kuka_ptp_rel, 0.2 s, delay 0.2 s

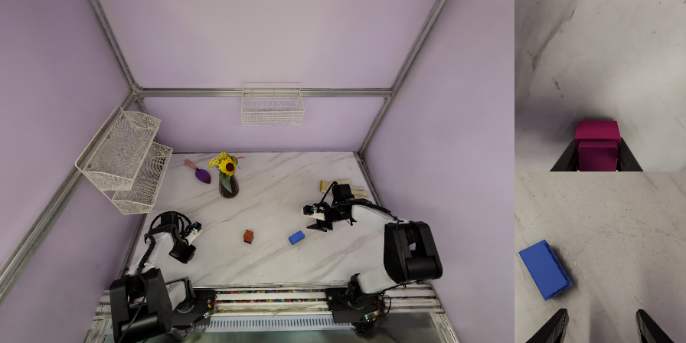R joints 3 88 45 -30 -37 -79, 285 -178 65, 19 62 -76, 98 -8 18, 60. L joints 14 66 29 -50 5 42, 161 327 21, 9 -7 -99, -48 -88 2, 31. Camera -127 59 890, 64 -2 -77, -2 -100 1

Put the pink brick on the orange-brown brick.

R: PTP_REL {A1 2.16, A2 4.61, A3 5.04, A4 -5.94, A5 1.99, A6 -6.36}
L: PTP_REL {A1 -19.24, A2 1.52, A3 5.97, A4 -3.88, A5 -2.24, A6 -20.63}
L: GRIP(18.0)
